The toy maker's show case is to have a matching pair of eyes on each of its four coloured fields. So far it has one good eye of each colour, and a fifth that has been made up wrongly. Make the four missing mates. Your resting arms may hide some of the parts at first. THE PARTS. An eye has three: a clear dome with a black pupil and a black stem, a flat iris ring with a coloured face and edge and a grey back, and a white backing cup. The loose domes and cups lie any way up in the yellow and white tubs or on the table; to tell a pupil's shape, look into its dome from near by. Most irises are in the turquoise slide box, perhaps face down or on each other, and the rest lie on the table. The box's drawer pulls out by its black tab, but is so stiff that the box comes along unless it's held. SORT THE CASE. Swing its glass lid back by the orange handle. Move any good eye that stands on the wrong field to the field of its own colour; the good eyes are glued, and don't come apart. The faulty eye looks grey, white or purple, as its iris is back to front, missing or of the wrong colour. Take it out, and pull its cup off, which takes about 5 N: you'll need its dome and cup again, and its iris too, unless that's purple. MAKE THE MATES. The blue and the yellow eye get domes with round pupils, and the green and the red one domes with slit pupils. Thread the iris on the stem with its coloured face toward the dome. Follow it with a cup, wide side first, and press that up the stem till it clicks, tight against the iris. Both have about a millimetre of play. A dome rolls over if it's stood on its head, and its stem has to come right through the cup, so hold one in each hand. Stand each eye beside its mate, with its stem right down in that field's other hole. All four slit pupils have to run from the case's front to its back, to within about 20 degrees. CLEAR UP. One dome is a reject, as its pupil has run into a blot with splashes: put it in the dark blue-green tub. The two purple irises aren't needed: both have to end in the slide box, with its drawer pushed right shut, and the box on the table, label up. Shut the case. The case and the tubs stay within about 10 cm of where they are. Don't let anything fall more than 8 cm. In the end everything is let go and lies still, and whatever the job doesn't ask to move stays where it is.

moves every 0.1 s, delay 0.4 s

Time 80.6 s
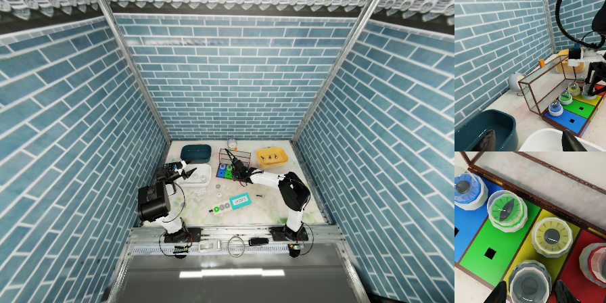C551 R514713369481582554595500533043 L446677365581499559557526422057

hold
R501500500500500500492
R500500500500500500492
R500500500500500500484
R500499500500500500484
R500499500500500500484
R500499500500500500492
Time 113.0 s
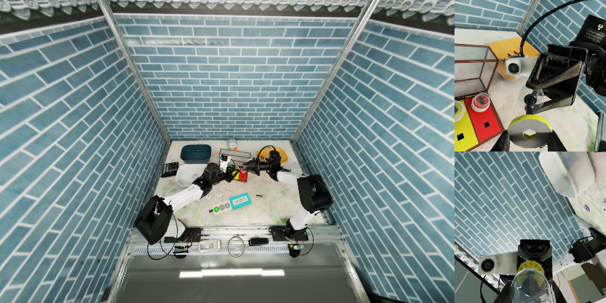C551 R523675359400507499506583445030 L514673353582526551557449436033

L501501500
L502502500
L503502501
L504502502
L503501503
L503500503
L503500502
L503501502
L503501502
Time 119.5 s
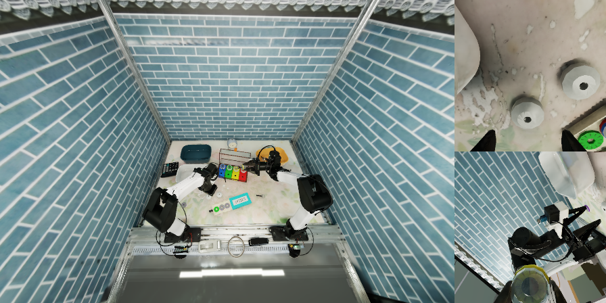C551 R523675359400507499506583445030 L470712334504600507589499454057

L495502491496500502500
L497502495
L498502497
L499502498
L499501499
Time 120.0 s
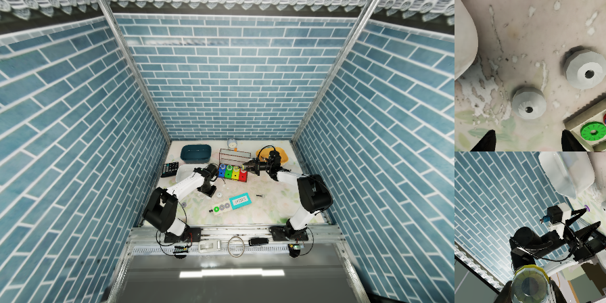C551 R523675359400507499506583445030 L468712331501600503589500454057

hold
L500509500
L500517500
L501516501
L502515504
L504513507503499498500
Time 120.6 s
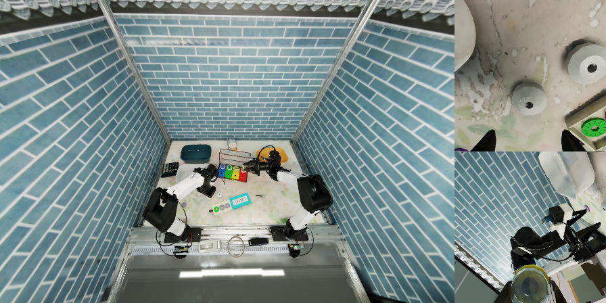C551 R523675359400507499506583445030 L467712330500600501589500454057

L504514507503499498500
L504510506
L504508507503500499500
L504507507503500498500
L504509506
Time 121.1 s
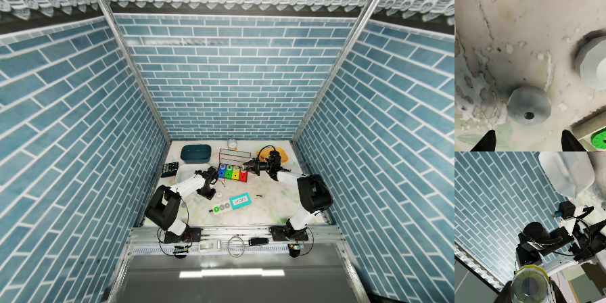C551 R523675359400507499506583445030 L466718328499600499589500454057

L503510505
L503510505
L503507506
L503504506
L504501506
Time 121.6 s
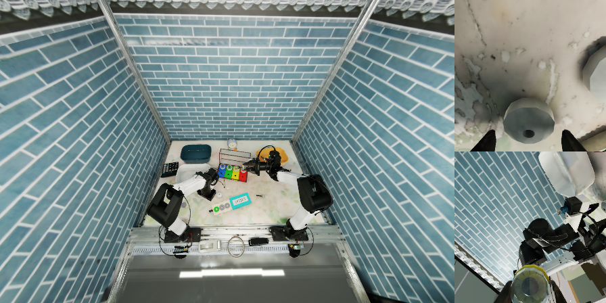C551 R523675359400507499506583445030 L467722328499600499589500454057

L504501505
L503501504
L502501503
L501500502
hold
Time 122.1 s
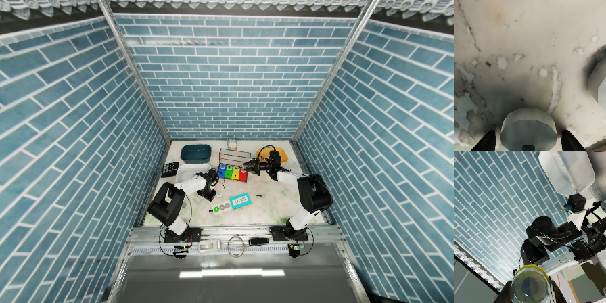C551 R523675359400507499506583445030 L467724329499600500589500454057

hold
hold
L500500499500500500492
L500500499500500500492
L500500499500500500484
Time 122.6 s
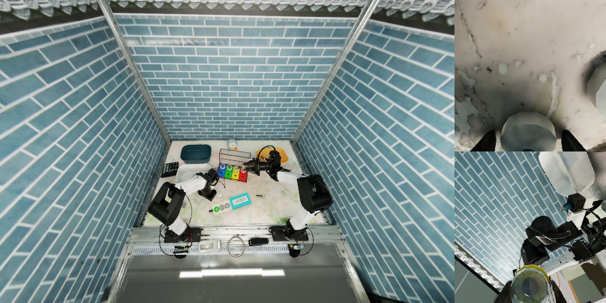C551 R523675359400507499506583445030 L467724329500600501589500454057

L500500500500500500484
L500500500500500500484
L500500500500499500484
L500500500500500500492
L500500500500500500492
L500500500500500500492
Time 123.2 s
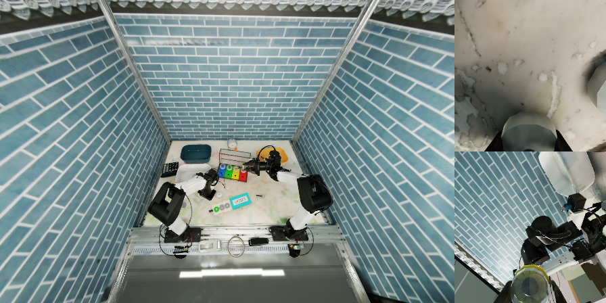C551 R523675359400507499506583445030 L467724329500600501589500454040

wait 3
L501487501
L502474502
L507467506505500493490
L511463509509499486490
L515462508512500481490
L519464508512500479490
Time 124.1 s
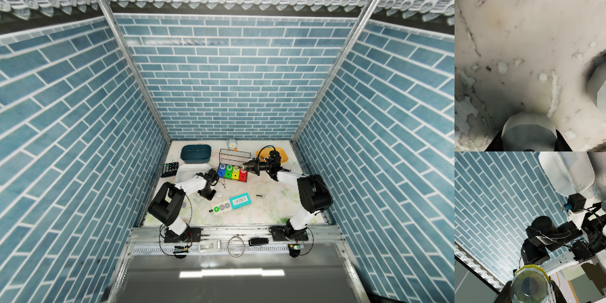C551 R523675359400507499506583445030 L467724329499600500589500454040

L523466508512502478490
L528464512513502477490
L532460516514502476490
L534457518515502476490
L537454519515501475490
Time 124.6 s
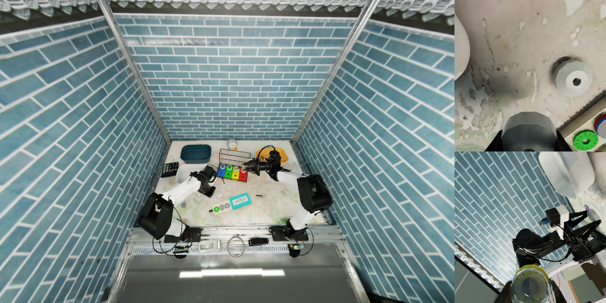C551 R523675359400507499506583445030 L471712332515598511589491455040

L539451520516501474490
L541449522516501474490
L543447523517501473490
L544446522517501473490
L544444523519501472490
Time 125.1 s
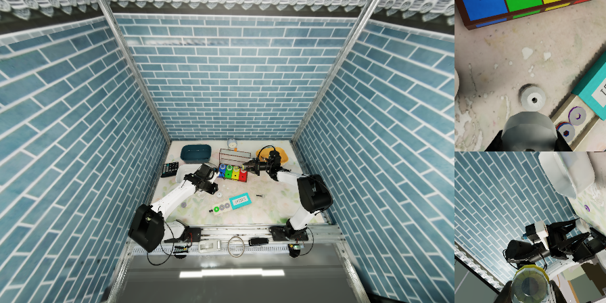C551 R523675359400507499506583445030 L480700336539589524585476452040

L543445522519501472490
L541447521519501471490
L539450520519502471490
L537450520520502471490
L531456517519502475490
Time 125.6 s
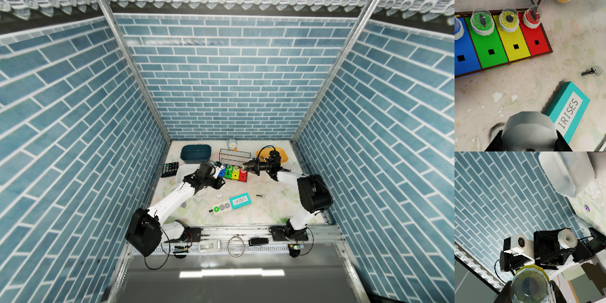C551 R523675359400507499506583445030 L493688342559571537577462449040

L525462514516502479490
L520466511514501483490
L517468509513501484490
L516470507513502485490
L513474506511502487490
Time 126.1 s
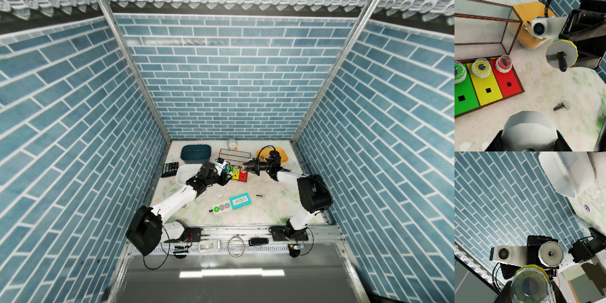C551 R523675359400507499506583445030 L504680348575548546566452443039

L511476504510502490490
L509477502509502492490
L507478501508502494490
L506481501507502495490
L505483501506502495490
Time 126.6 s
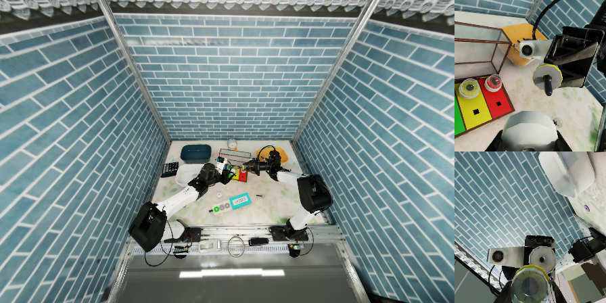C551 R523675359400507499506583445030 L508677351579535550561448440039

L505484500505502496490
L503488500504501497490
L502492500503501498490
L501494501
L500497501
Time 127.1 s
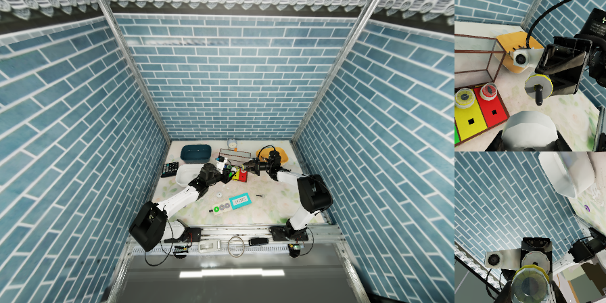C551 R523675359400507499506583445030 L509673351581529551558449437039

hold
hold
hold
L503502502
L506503504
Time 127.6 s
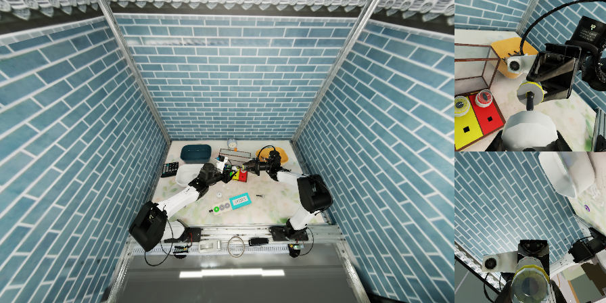C551 R523675359400507499506583445030 L510671351582526550556449435039

L509504505
L507503505
L507499506500499500490
L507496508
L509497508
L509500508500499500490
L506500506
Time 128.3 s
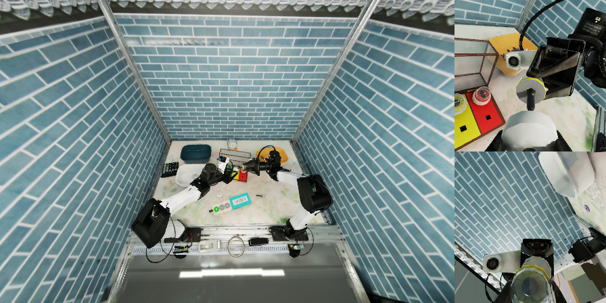C551 R523675359400507499506583445030 L512674351583527549556449434040

L503498506
L502496505
L501496504
L501496504
L501497504
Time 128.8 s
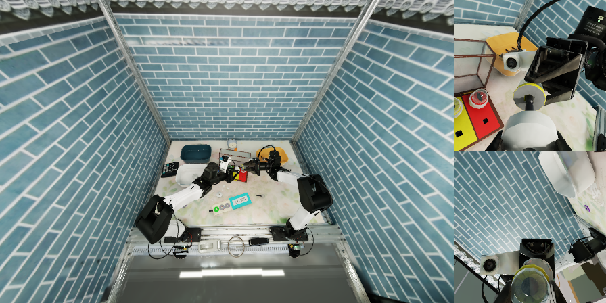C551 R523675359400507499506583445030 L514674352583528548555449434040

L501497504
L501499502
hold
hold
hold
hold
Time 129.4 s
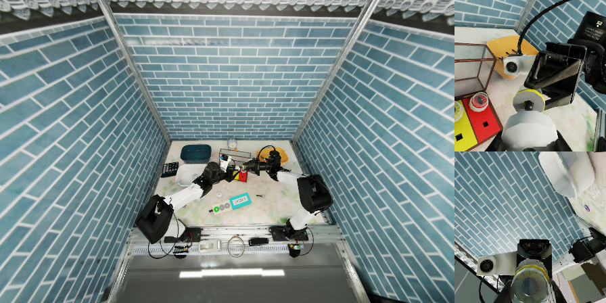C551 R523675359400507499506583445030 L515673353583527549555449434040

L501502501
L502503501
L503503502
L503500502
L504498502
L504498502
L504499502
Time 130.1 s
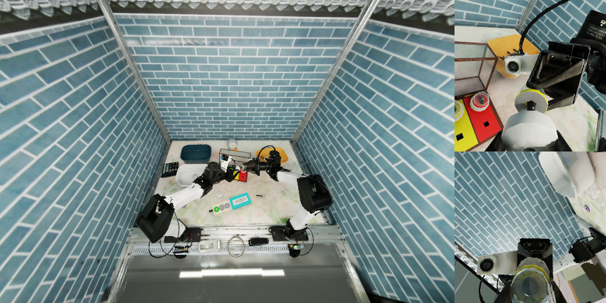C551 R523675359400507499506583445030 L515674354582528549556449435040

L504500502
L504501502
L504501502
L505502502
L505502503
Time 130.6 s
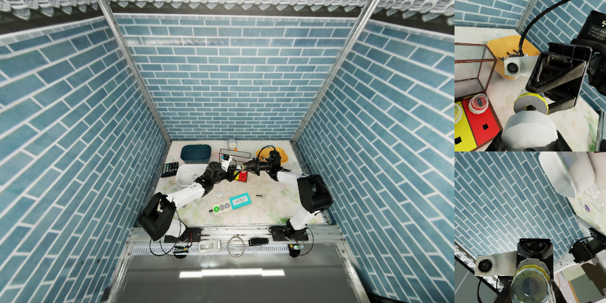C551 R523675359400507499506583445030 L516674354583527549556449435040

L506503504
L508503504
R499500498 L508503504
R499500498 L509503503
R499500498 L508503503
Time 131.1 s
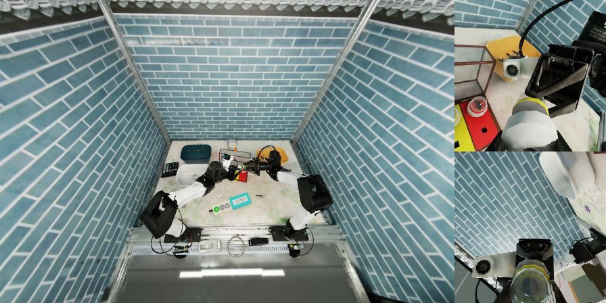C551 R523675360400507500506583445030 L518674356582527550556449435039

R499500498 L508503504
R499500498 L508503504
L508504504
R499500498 L509504504
R498499497 L508503503
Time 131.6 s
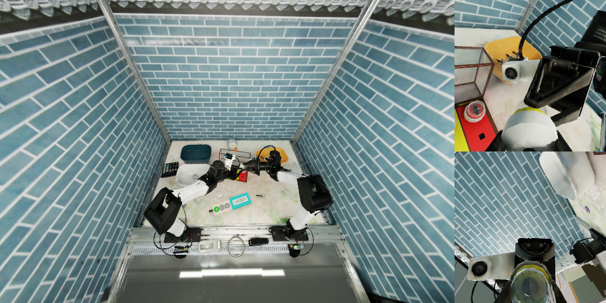C551 R523675360400507500506583445030 L521675357582527550556449435039

R497499495 L506503502
R495499494 L505502500
R495498494 L505502500
R495498494 L504502500
R495498494 L504502500
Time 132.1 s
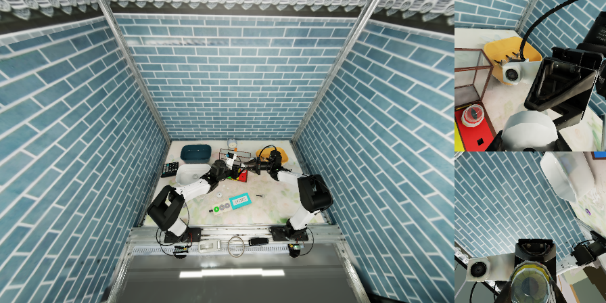C551 R524675361400507502505583445030 L522676359583527550556449435039

R495498494 L505502499
R495498494 L505502499
R495498493 L505503499500502500490
R495498494 L505503499499503501490
R495498494 L505503499499504502490
R495498493500497501490 L505503500498505502490
R494498493500497501490 L504503499498505503490
R494498492500496501490 L504503498498506503490
R494499491500496501490 L504503497499506502490
R494499491500496501490 L504504496499505502490
R494499490501495501490 L504504496500505502490
R494499490501495501490 L504504496500505502490
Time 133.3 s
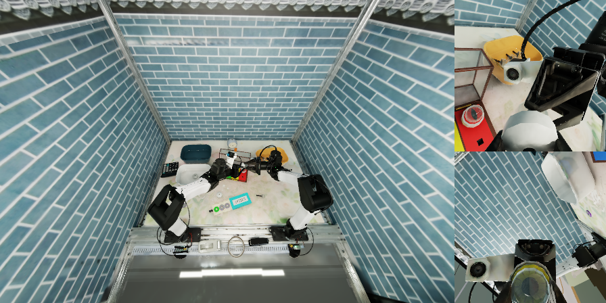C551 R525675362400507503504583444030 L523676360583528549556448435040

R494499490501495501490 L504504496500505501490
R494499490501495501490 L504504496500504501490
R494499490501495501490 L504504496500504501490
R494499490501495501490 L504504496500504501490
R494499490501495501490 L500502494501502501490
